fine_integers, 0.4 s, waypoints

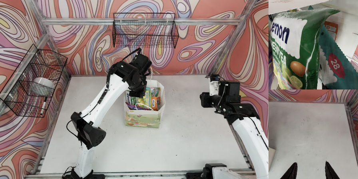R 327 -306 274, 76 -1 -65, -1 -100 1, 40. L 351 15 288, 34 -26 -90, 90 -20 40, 27. Camera -124 60 880, 64 -1 -77, -2 -100 0
32682,-30596,27377,28463,-84,13035,3967,35091,1489,28837,21398,16545,1580,2672

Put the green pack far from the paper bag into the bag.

32712,-30522,27350,28444,-80,13081,4024,33793,3500,34537,20488,15756,2133,2757
